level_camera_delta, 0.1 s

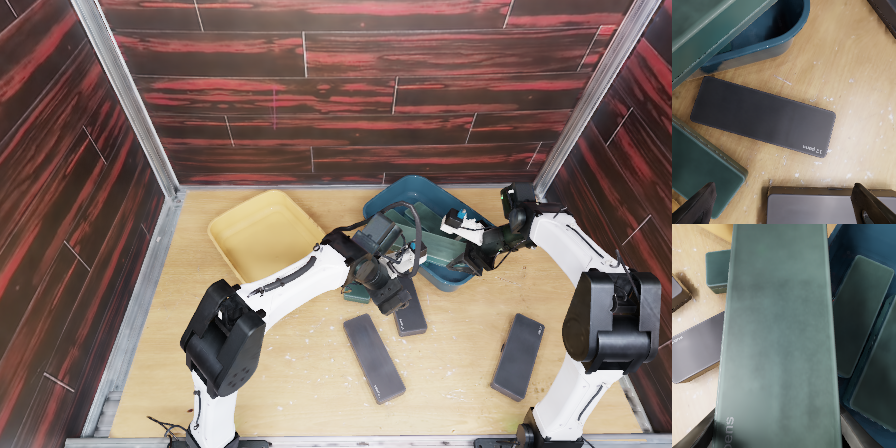R 275 759 522, -61 77 21, 35 2 94, 68. L 122 757 433, 48 86 19, 41 -3 -91, 91. Camera 896, 0 78 63, 100 0 0

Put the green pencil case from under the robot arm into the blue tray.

R495506540501529499488 L492505494501468504501
